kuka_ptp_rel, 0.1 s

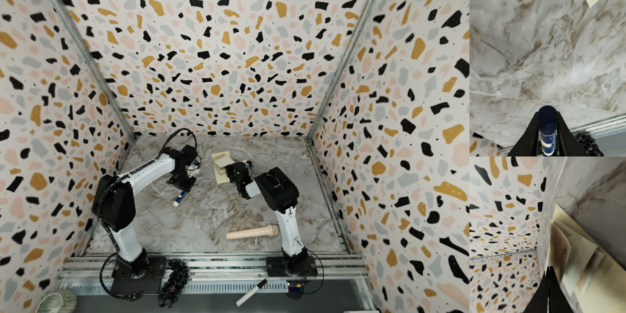R joints 29 125 57 48 0 88, 478 -36 58, 82 46 -34, -28 -19 -94, 2. L joints -27 105 84 -69 0 1, 305 151 106, 0 0 -100, -46 -89 0, 24. Camera -132 -58 884, 63 -2 -77, -1 -100 2

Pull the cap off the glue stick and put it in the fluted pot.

R: GRIP(0.0)
L: GRIP(9.2)
